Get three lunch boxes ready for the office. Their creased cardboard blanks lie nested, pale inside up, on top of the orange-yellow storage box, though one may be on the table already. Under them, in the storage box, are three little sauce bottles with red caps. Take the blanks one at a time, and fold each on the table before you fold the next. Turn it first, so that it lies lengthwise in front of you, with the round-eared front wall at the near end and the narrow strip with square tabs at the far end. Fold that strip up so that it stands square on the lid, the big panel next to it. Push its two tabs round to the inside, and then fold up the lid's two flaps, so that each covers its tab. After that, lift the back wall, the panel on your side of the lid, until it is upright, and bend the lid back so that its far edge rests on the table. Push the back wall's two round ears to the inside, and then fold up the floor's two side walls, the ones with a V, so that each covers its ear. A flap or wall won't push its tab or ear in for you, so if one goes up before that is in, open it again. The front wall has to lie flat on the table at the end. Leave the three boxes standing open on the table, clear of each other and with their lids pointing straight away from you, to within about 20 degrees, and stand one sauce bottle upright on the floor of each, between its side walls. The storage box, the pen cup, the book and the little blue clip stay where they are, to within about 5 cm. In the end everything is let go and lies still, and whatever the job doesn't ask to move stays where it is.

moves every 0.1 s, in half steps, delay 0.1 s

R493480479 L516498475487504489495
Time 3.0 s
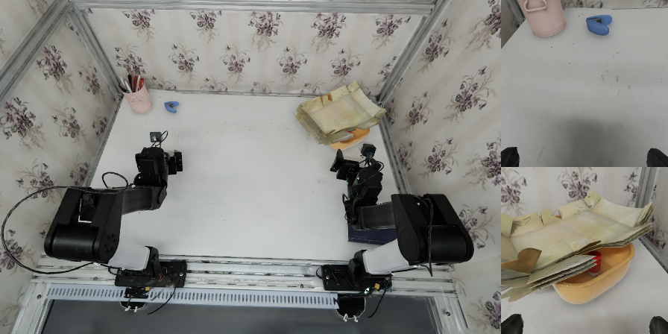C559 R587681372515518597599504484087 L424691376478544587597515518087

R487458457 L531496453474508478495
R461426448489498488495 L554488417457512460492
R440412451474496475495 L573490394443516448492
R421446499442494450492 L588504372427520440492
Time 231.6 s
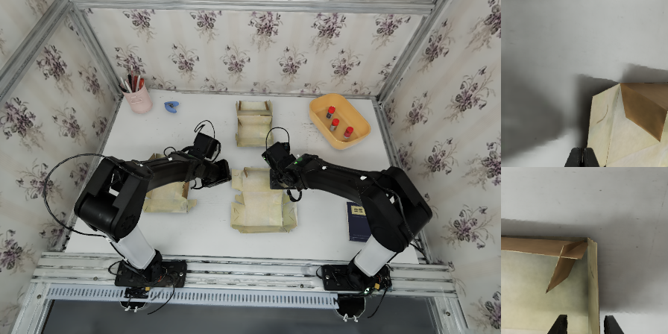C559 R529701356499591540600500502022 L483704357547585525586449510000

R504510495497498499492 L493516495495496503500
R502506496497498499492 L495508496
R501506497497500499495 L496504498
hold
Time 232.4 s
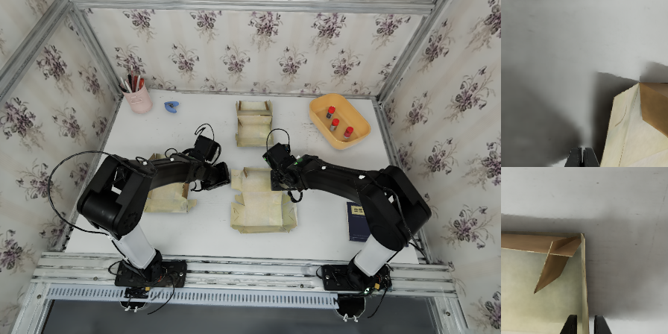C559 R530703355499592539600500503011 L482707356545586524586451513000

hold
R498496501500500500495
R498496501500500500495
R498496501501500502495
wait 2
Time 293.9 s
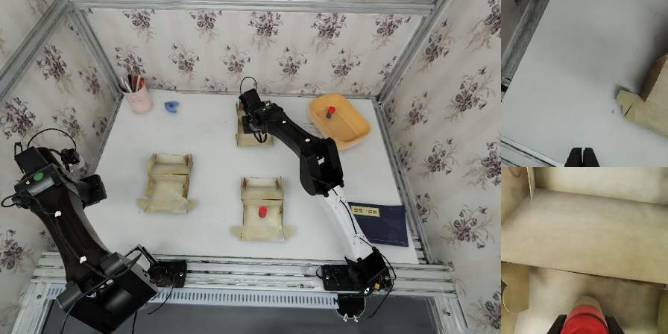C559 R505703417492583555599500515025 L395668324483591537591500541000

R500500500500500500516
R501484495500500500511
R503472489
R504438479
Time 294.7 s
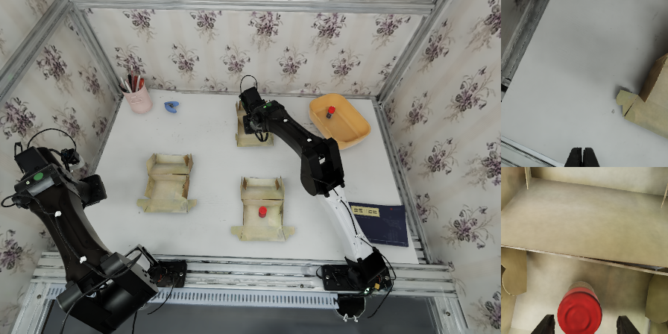C559 R506698415493585553599498515043 L395668324483591537591500541000

R611360492508496502500
R654424500503494498500
R663456524506494499500
R647470536512490500500
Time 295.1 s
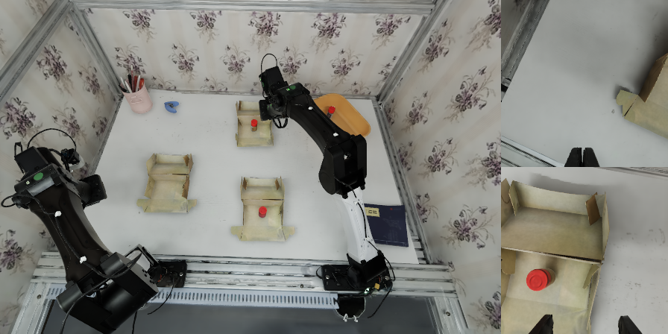C559 R524681415493584554599499514044 L395668324483591537591500541000

R629468537515484503500
R620456533516482504500
R618442534519480505500
R619438536521480504500
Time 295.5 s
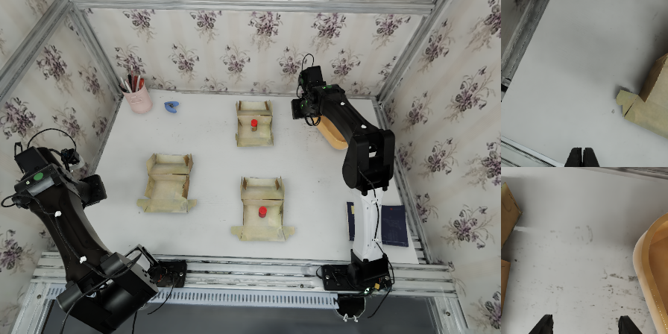C559 R551685420493584553599499514044 L395668324483591537591500541000

R627444533520482503500
R626454532517482502500
R622462532514480501500
R581480532514482501500
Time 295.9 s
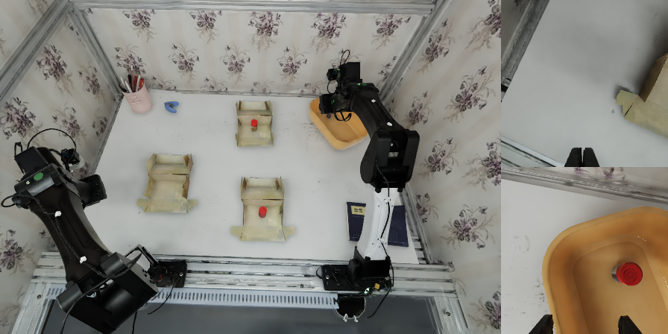C559 R579682427490580559599500517044 L395668324483591537591500541000

R543510531510482501500
R502538520501484502500
R475542517499484503500
R475518512501488502500
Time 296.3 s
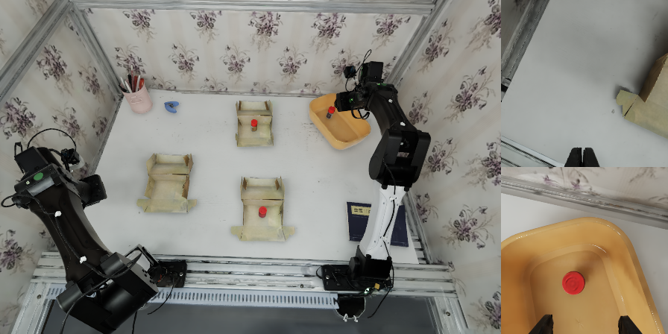C559 R588685430488579560598500519044 L395668324483591537591500541000

R478492510505492501500
R480482509507492501500
R479482507505494501500
R480484505505494501500
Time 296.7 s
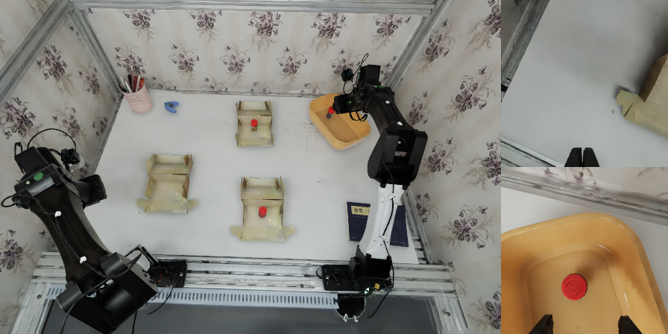C559 R587687431487579560598500521044 L395668324483591537591500541000

R480486505504494502500
R481488504503494501500
R485488502
R492490502
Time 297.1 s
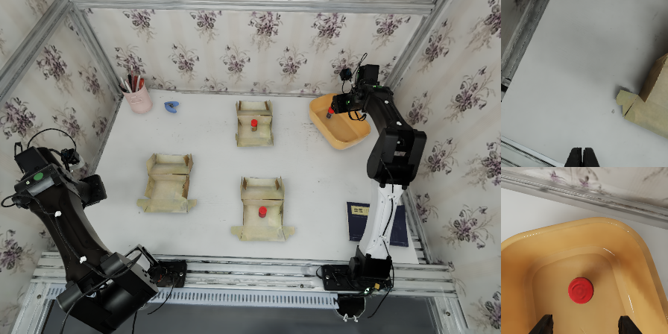C559 R585687431486579560597500523044 L395668324483591537591500541000

R498490501
R503492501
R503496498
R503496498
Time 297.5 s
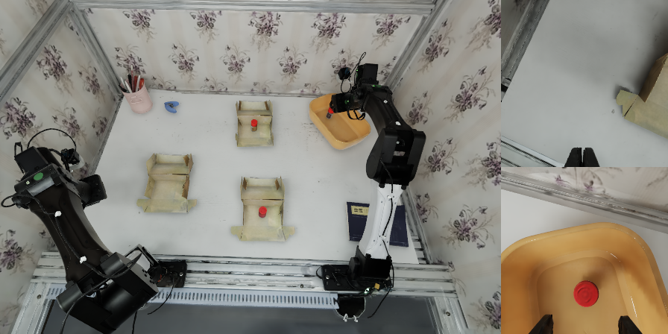C559 R584686432485578561597500524044 L395668324483591537591500541000

R503498498
R503498498
R503500498
R502502496
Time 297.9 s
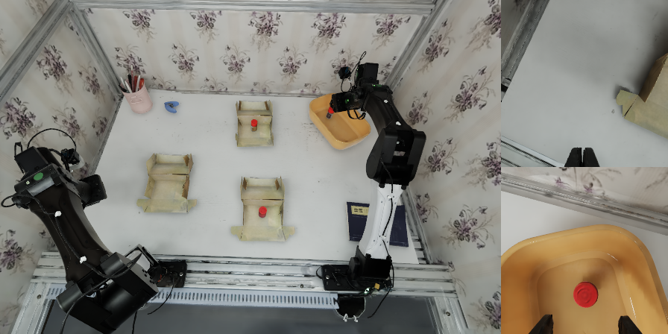C559 R584686432485578561597500524044 L395668324483591537591500541000

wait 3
R501514502
R500526504
R499548510
R496568516
R496586521
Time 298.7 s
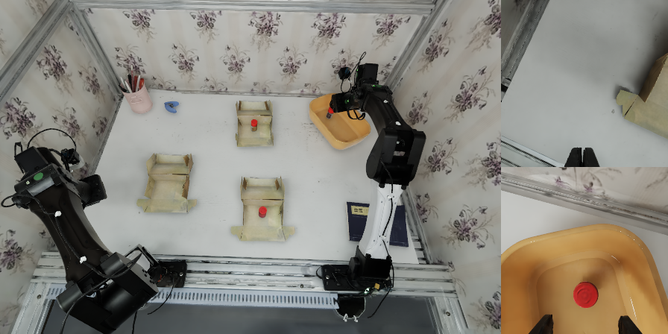C559 R584686432485578561597500524044 L395668324483591537591500541000

R493600525
R493594520
R491578517
R492556514
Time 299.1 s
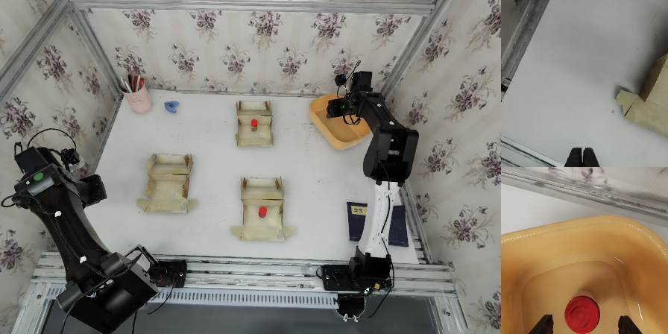C559 R584697435485578561597500524044 L395668324483591537591500541000

R491544512
R491536508500500500495
R491534505500500500495
R490534503498500501492
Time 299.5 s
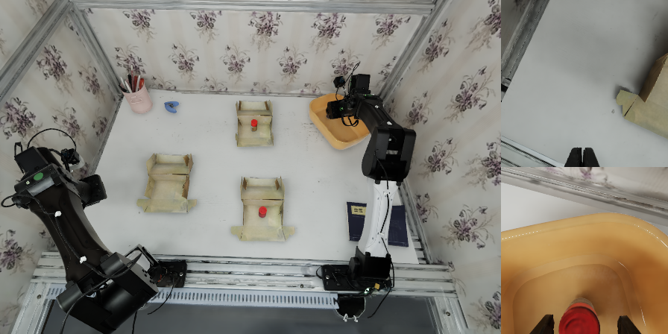C559 R584699436485577561597499524042 L395668324483591537591500541000

R491534500498500501492
R491536500497500502492
R490536499497500502492
R490532499496500500492
